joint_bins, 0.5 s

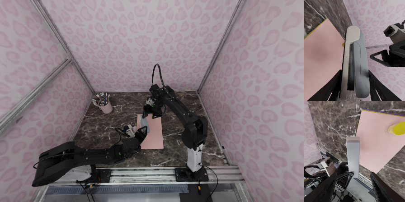R joints 28 114 114 -83 -28 16, 312 -40 194, -14 47 -87, 22 -84 -49, 73. L joints -68 87 31 36 -39 -86, 246 -8 133, 86 -43 -29, 12 -38 92, 54. Camera -47 -60 802, 64 0 -77, -1 -100 0

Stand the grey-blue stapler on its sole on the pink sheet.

128 128 128 128 128 128 209 128 129 128 129 128 128 127
